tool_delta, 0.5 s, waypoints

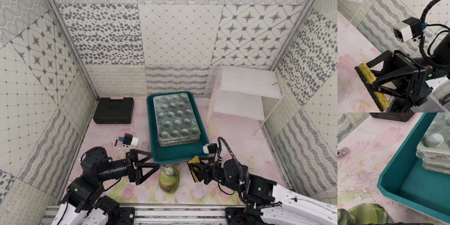R 114 674 284, -73 37 58, 69 38 62, 54. L -56 569 245, 95 12 29, 30 -63 -72, 93. Camera 884, 0 77 64, 100 0 0

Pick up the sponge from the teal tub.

R593414468546542501499 L523536492484516519500
